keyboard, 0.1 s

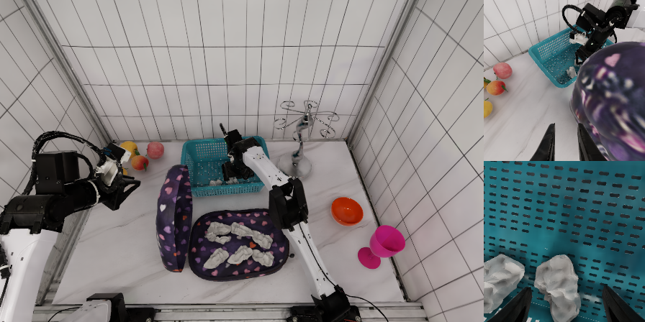R -31 844 625, -19 96 20, 95 13 27, 71. L -293 555 394, 44 60 67, 84 -1 -54, 20. Camera 887, 0 76 64, 100 0 0

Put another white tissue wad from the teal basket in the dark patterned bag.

R> f2 w1 x1 L> x1
